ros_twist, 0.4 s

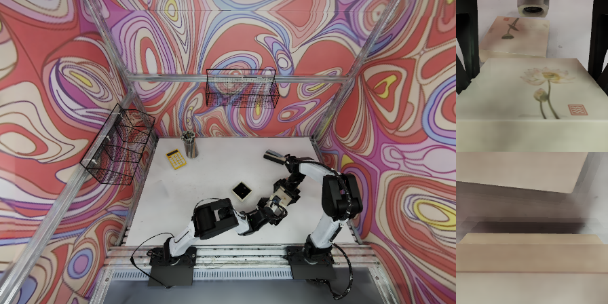R 258 -223 56, -26 28 -92, -75 -66 1, 86. L 222 -187 38, 61 -69 -39, -75 -66 1, 91. Camera -112 67 907, 63 -1 -78, -1 -100 0

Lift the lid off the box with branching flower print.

right_twist: {linear: {x: 0.000, y: 0.000, z: 0.000}, angular: {x: 0.00, y: 0.00, z: 0.00}}
right_gripper: {position: 0.084}
left_twist: {linear: {x: 0.003, y: -0.005, z: -0.001}, angular: {x: 0.00, y: 0.00, z: 0.00}}
left_gripper: {position: 0.091}
